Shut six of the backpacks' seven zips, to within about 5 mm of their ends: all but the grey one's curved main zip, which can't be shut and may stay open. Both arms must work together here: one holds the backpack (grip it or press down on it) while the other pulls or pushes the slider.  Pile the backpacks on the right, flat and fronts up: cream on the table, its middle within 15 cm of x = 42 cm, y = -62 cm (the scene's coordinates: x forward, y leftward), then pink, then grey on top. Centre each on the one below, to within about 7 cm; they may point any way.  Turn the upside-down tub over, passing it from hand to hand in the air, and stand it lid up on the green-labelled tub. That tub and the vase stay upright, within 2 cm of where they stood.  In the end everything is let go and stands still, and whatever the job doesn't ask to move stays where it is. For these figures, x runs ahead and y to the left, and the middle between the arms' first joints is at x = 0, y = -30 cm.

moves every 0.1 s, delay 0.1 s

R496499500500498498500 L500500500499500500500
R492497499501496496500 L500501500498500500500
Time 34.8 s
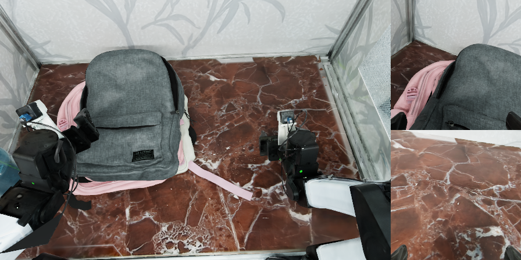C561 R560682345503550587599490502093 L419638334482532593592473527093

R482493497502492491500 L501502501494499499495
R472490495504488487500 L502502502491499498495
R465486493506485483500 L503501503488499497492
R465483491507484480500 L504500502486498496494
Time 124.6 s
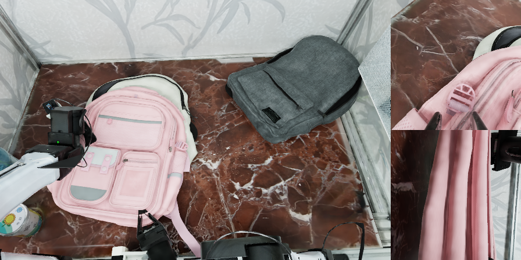C561 R465682286455509589499400510042 L406674346465568564585494553027

L493514502502499503500
L494510501501499503500
L495508500500499503500
L495506498
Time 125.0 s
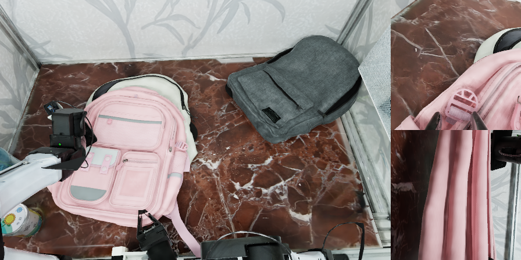C561 R465682286455509589499400510042 L405676347464566566584493553027

L496506497
L496507497
L496507496
L497507496
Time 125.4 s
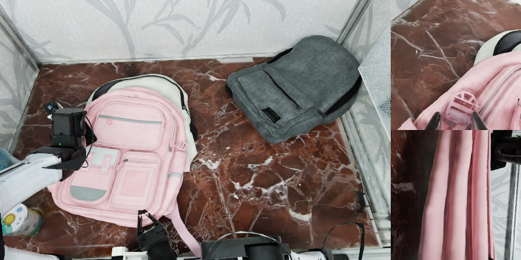C561 R465682286455509589499400510042 L405676347463566566584494553027

L497505497
L498502499
hold
hold
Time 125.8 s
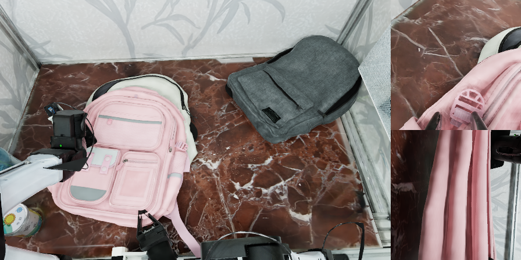C561 R465682286455509589499400510042 L404677346462566565584496554027

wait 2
L502506500501500499500
L503512500
L503511500501501498500
L503510502
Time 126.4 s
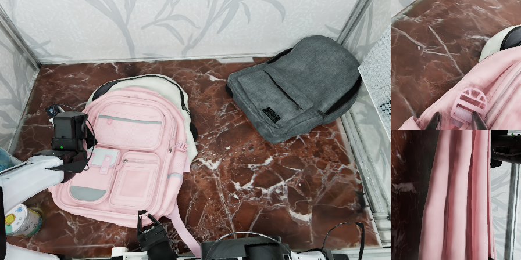C561 R465682286455509589499400510042 L404680345462567564584497554027

L504506504503501498500
L505507504503501498500
L505509503502501498500
L505506503502501497500
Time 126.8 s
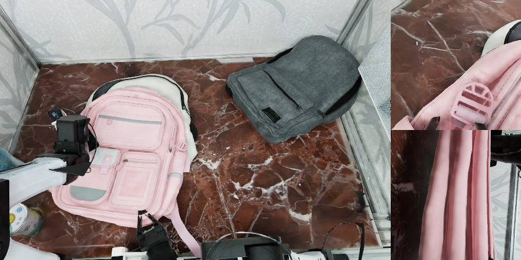C561 R465682286455509589499400510042 L404683346462566565584496554027

L505506503502501498500
L505506503
L505506502
L505505500
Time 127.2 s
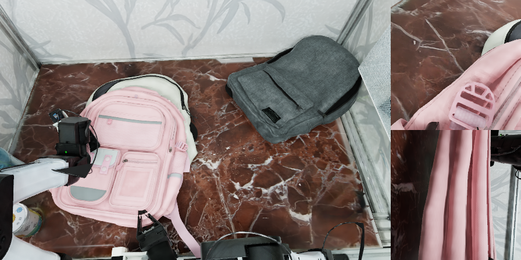C561 R465682286455509589499400510042 L404684347462564566584494554027

L505505498
L505505498
L504505498
L504505498
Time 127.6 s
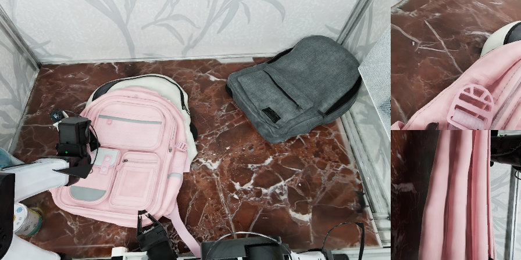C561 R465682286455509589499400510042 L404684347462564567584494554027

L503505498498501498495
L503505497498501498495
L503504498498501498492
L503503498498500498492
L502503497498500499492
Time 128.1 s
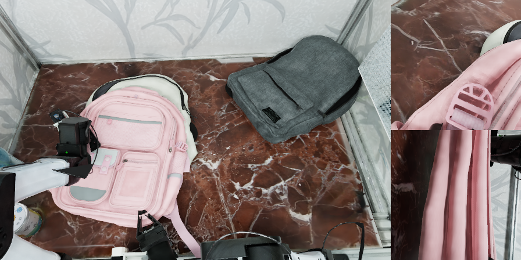C561 R465682286455509589499400510042 L405684347463564567584493553017

L502503497498500499493
L502503498498500499494
L502503498498501499495
L502503498498501499495
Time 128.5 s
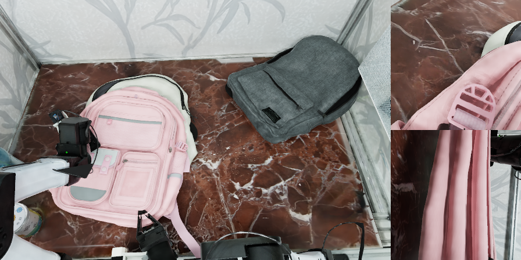C561 R465682286455509589499400510042 L404684347462564566583493555009

L502503498498501500495
L502503498499501500495
L502502499499501500506
L502502499
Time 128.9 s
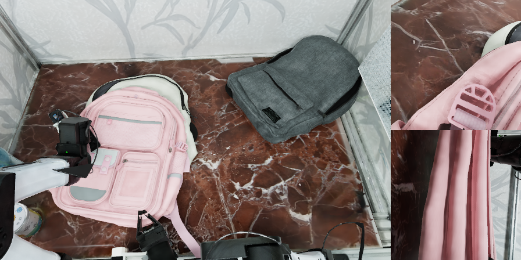C561 R465682286455509589499400510042 L404684347462564566583493555008

L502502499
L502502499
L502502499
L502501499
L502502499
L502502499
L502501499
L502502499
L502501499
L501501499
L502502499
L502502498492501495500
L503502497485502491500
L504502496479503487500
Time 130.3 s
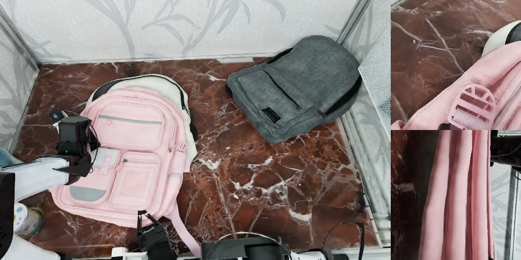C561 R465682286455509589499400510042 L404684347462568563583495556009

L504503495477503484500
L505503494476504483500
L505503493475503483500
L505503493475503482500
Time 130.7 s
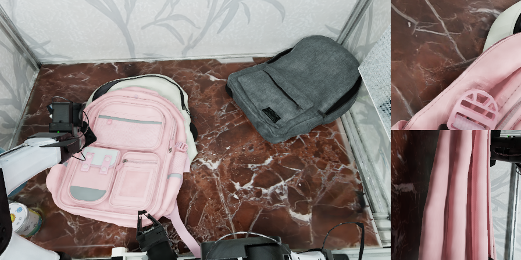C561 R465682286455509589499400510042 L404684347474585545583495556009

L505502492475503482500
L506502492476503482500
L506502492476504482500
L506501493476504482500
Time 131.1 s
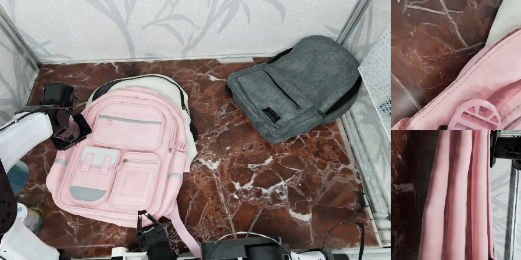C561 R465682286455509589499400510042 L404685346488596524582496557009

L506501493476504481500
L506500493476504481500
L506500493476504481500
L506500493477504481500
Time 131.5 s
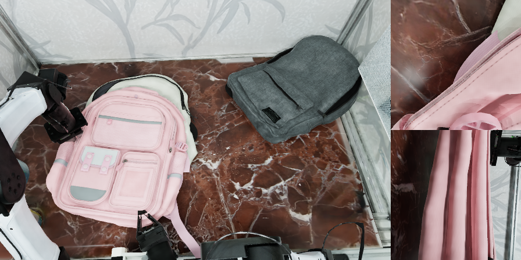C561 R465682286455509589499400510042 L405684346504600499582497558009

L506500493477504481506
L506501493484503485519
L506502494491503489519
L503503495496502493513
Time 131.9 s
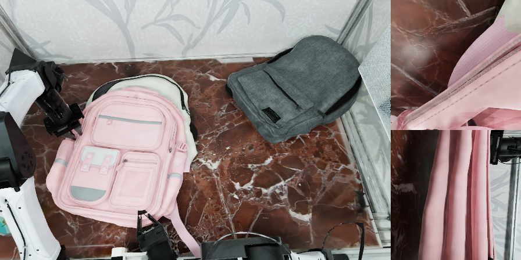C561 R465682286455509589499400510042 L408685344520596479583495556027

L494499501
L489498506503500501500
L487499508504500502500
L488499509508499505500
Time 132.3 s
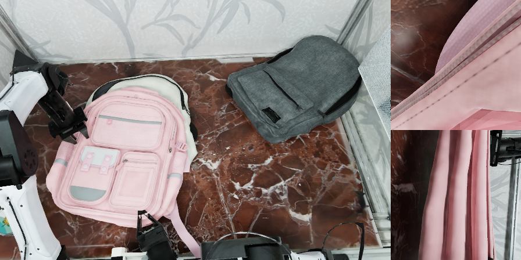C561 R465682286455509589499400510042 L410686343523594476583494555028

L489499509512499507500
L490498508517498511500
L492495512523498514500
L492491518528497516500
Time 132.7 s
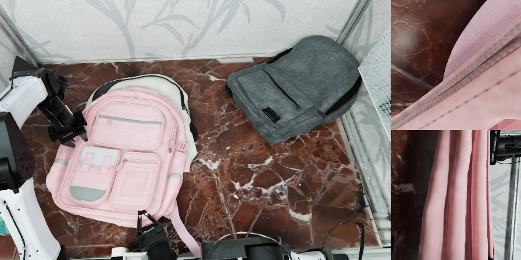C561 R465682286455509589499400510042 L409687340520596481583493555028

L491491520530497518500
L489491522531496518500
L488490524531496518500
L487490524531495518500
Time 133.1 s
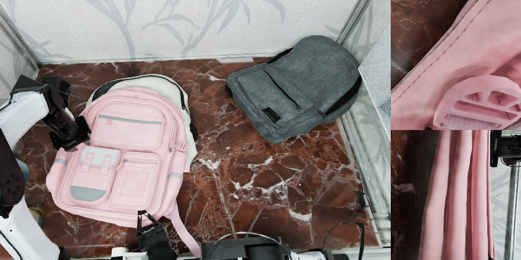C561 R465682286455509589499400510042 L410687339508600502585492553028

L487489524531495519500
L487488523531494518500
L487488523531494518500
L488488522531494517500
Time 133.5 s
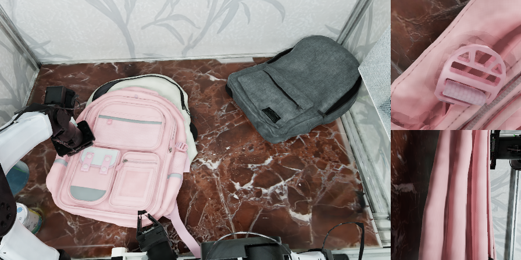C561 R465682286455509589499400510042 L410686339494597523586493551028

L488487521531494517500
L489487520531493517500
L490486519531493516500
L491486518528493514500
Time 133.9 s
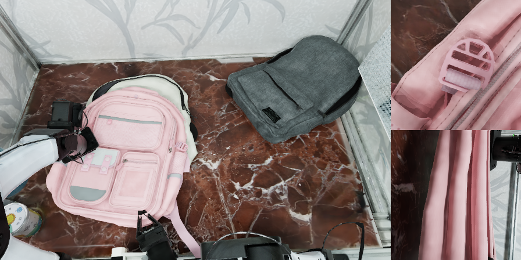C561 R465682286455509589499400510042 L410686340479588543586496550028

L491485518526494512500
L491485517520494508500
L492485516516495505500
L493485514513496502500
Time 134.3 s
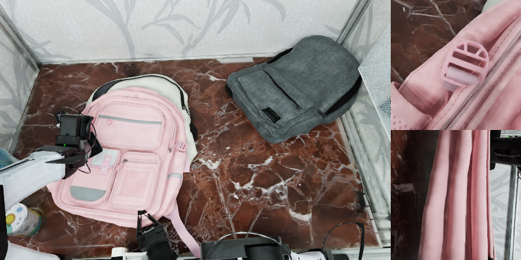C561 R465682286455509589499400510042 L409686341471579554586497551028

L494486513511496502500
L495486512510496502495
L495486512510496502495
L495487511509497501492
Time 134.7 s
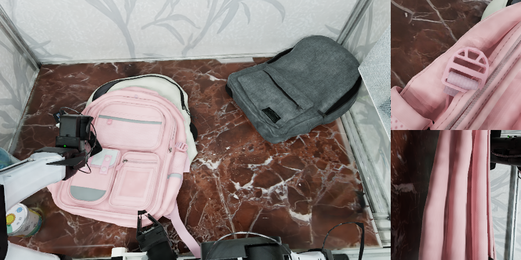C561 R465682286455509589499400510042 L409685342470577556585496552024

L496490508507497501492
L497492506505498501492
L499493504504499500492
L500494504503500499494
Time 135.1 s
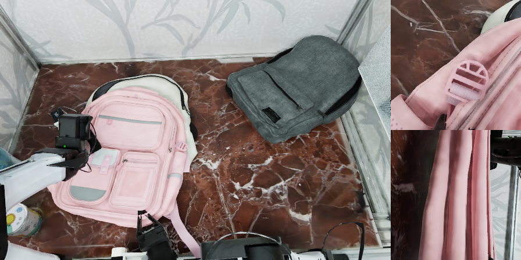C561 R465682286455509589499400510042 L407683343467574558584496554013

L502495504503501499495
L503495504502501498495
L504495504502501498495
L503495504502501498495
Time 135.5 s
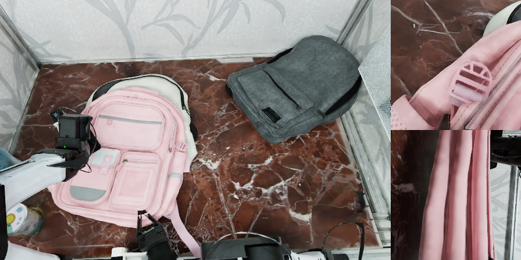C561 R465682286455509589499400510042 L407683343466574558584496554009

L503495504502501498506
L503495504
L503496504
L502496504
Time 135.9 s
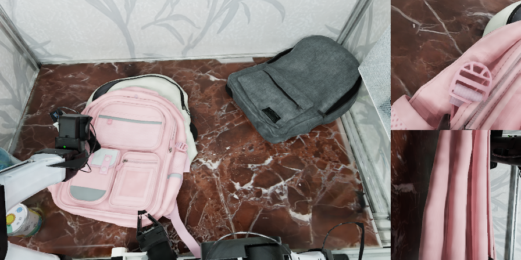C561 R465682286455509589499400510042 L407683343466574558584495554010

L502496504
L501496503
L501496503
L501496503
L501496503
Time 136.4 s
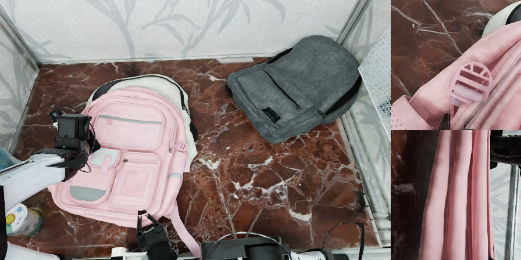C561 R465682286455509589499400510042 L407683343467574558584495554010

L501496503
L501497503
L501496503
L501497503
L501497503
L501497503
L501497503
L501497503
L501497502
L501498502
L500498502
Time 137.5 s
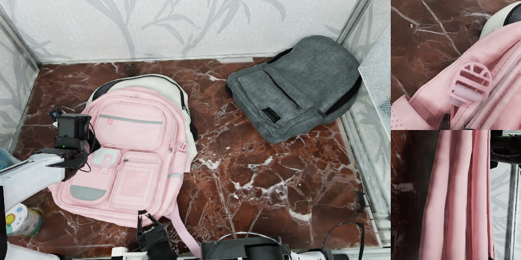C561 R465682286455509589500400510042 L408683343468574559584493554010

L500498502
L500498502
L500498501
L500498501
L500498501
L500498501
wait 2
L499498500494500497500
L499497500487501493500
L499497499482501489500
R498501499 L497500497478501488500
R497502499500498497490 L496506494475500488500
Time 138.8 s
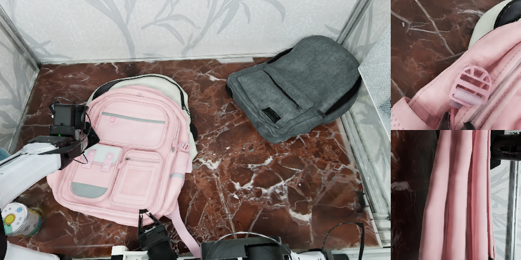C561 R466682287457508590502401510042 L409679345477583551585491553010

R497503498500498496490 L495508492474501488500
R497502497500497496490 L494508490473501488500
R497502497500497497490 L494508489473501487500
R497502497500497497490 L495507488472502487500
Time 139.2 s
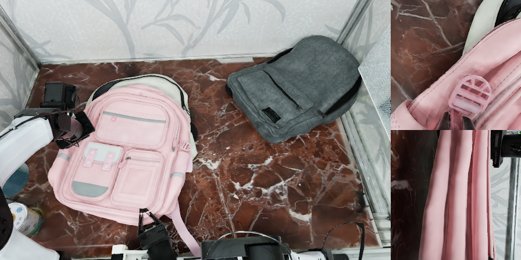C561 R466682287457508590501400510042 L409679347490594532583490555010

R497501497500497498490 L495507486472503487500
R497501497500497498490 L495506485472503487500
R497501497500498498490 L495506483471503486500
R497501497 L495506482471503486500
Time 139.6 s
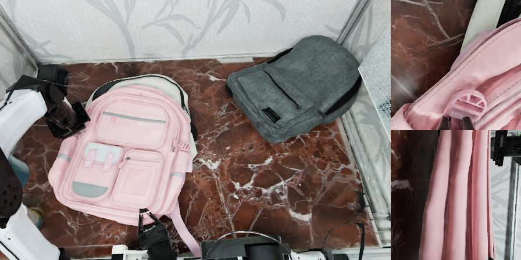C561 R466682287457509590501400510042 L408679350503599512583491555009

R498501498 L496505479470503485500
R498501498 L496505477469503484500
R499501498 L496504474467502484500
L497504470472501487521
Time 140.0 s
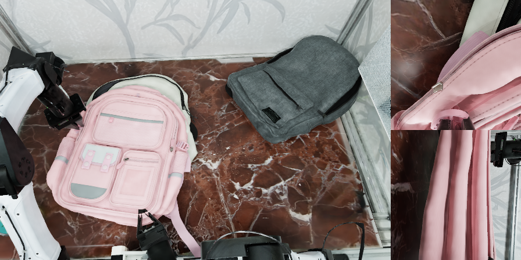C561 R465682287455509589500400510042 L407679354514599494584491554009

L499504466477501490522
L500507458478500492514
L502516450475500493500
L501518451475500494500
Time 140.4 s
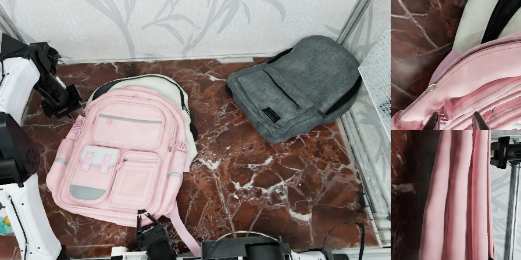C561 R465682286455509589498400510042 L406675358517598496584487553030

L500518453476500494500
L500516456478495495500
L501513463481490497500
L504509471485483499505
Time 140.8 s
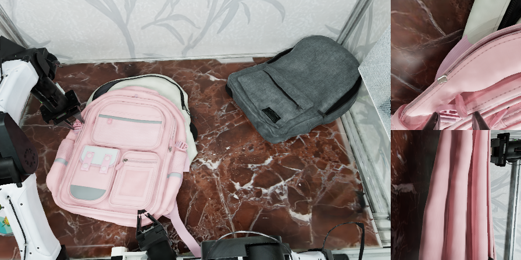C561 R465682286455510589498400510042 L405679352521597488582489556030

L505503477489478501505
L505499482492473502505
R502500501 L503492486496471504500
R502500501 L502489489498470505505
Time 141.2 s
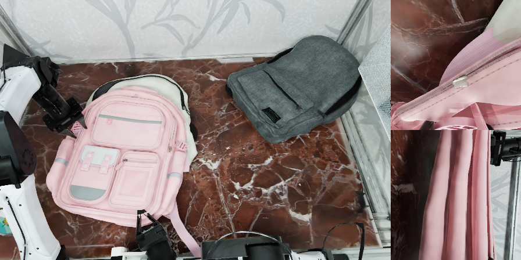C561 R465682286455510589498400510042 L406682349523596488569493572036

R502500501 L501489490498470506500
R502500501 L501491491497470505505
R502500501 L501493490497470505500
R502500501 L501494489497470505500
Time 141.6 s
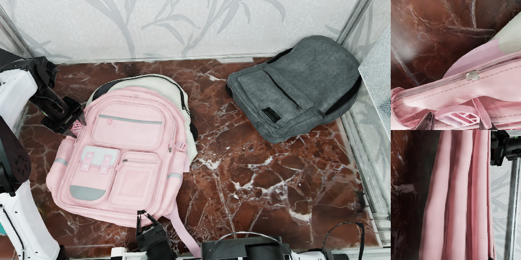C561 R465682286455510589498400510042 L406680349522597496547493588042

R502500501 L500494490497469506500
R502500502 L499494490497469507505
R502500502 L498494490497469508505
R502500502 L496494491498469509506
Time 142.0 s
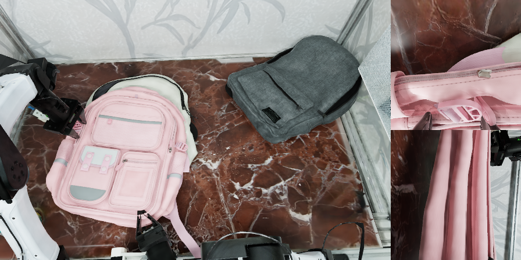C561 R465682286455510589498401510042 L408679348520598503522493597047

R502500502 L495494491498469509500
R502499501 L494494491498469509505
R501500501 L493495491498469509500
R501499501 L493495490497472509500
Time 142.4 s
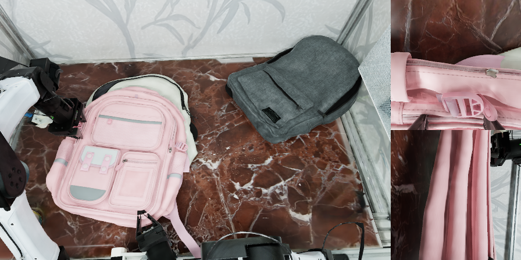C561 R465682286455510589498401510042 L409678348514599509496491600052

R501499502 L493496490497474509500
L490496491496481508495
L487497492496487507495
L485497494496492506492
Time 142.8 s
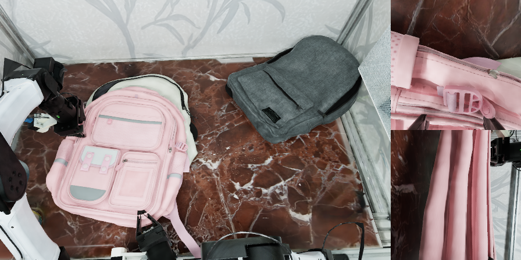C561 R465682286455510589498401510042 L410678349510599513480490597048

L485498493495494507492
L485498492495495506492
L487500489494495506492
L490502487493496504492
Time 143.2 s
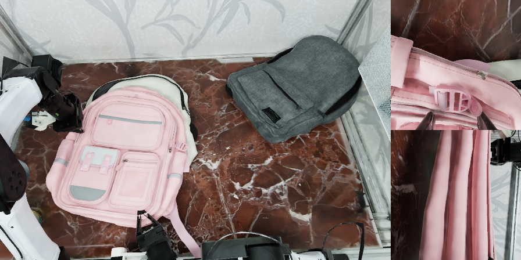C561 R465682286455510589498401510042 L408677351508599515478487597037

L492502486492497504492
L492503484492497504492
L493504484492497503492
L497505486492498501492
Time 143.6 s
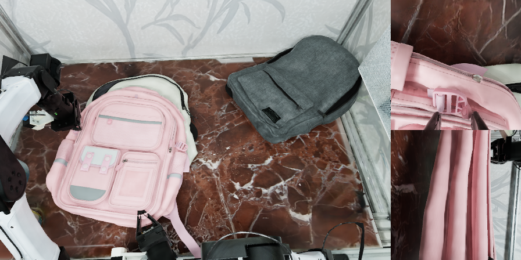C561 R465682286455510589498401510042 L406676350504599514476488596025

L500504489494499500494
L502503494496500500500
L502502498
L502501500
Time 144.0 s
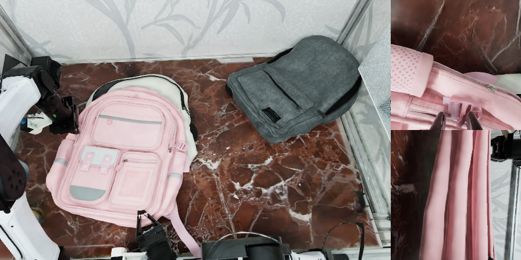C561 R465682286455510589498401510042 L405677347503600508474493596020

L502500502
L502500502501501499495
L502500502501501499495
L502500502
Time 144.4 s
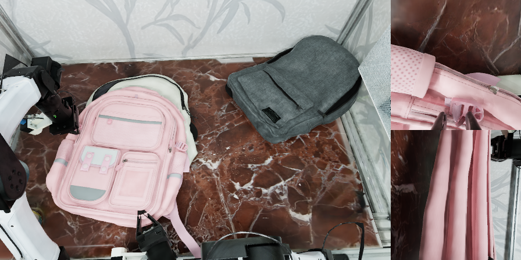C561 R465682286455510589498401510042 L405677347503600508474493596016

L502500502
L502500502
L502500502
L501500502
L501500502
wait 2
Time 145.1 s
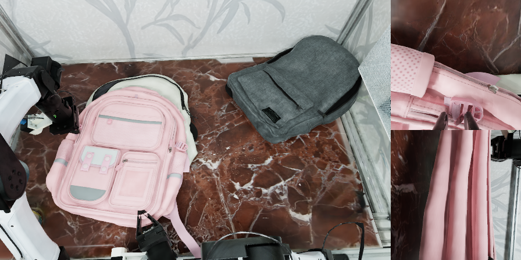C561 R465682286455510589498401510042 L405677347504600508474493596015

hold
hold
hold
L500500500500500500511
L500500500500500500511
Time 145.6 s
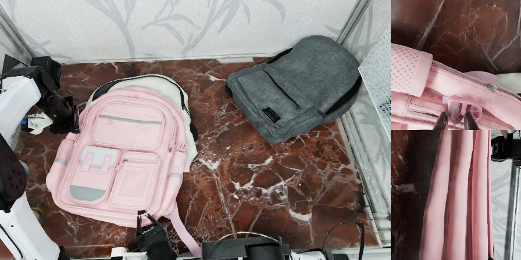C561 R465682286455510589498400510042 L406677347504600509475493596019

L500500500500500500507
hold
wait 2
L500500499504500501500
L500499499507501501500
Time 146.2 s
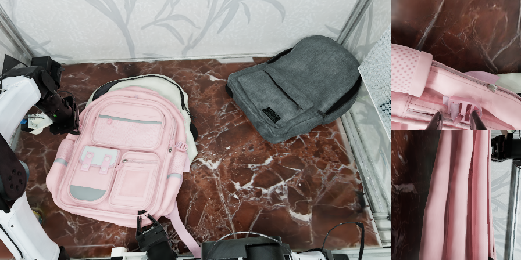C561 R465682286455510589498400510042 L406677348504599509475492596026

L501499498513501502500
L500492500520502502500
L500486504525502503500
L500485509528502503500
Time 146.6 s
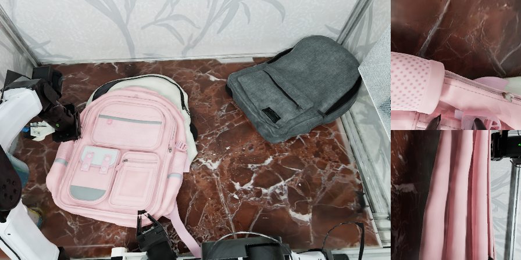C561 R465682286455510589498400510042 L406681344503598518476483596026

L500486513529503503506
L500488513529503503506
L500487514526502503500
L500485515524502502500
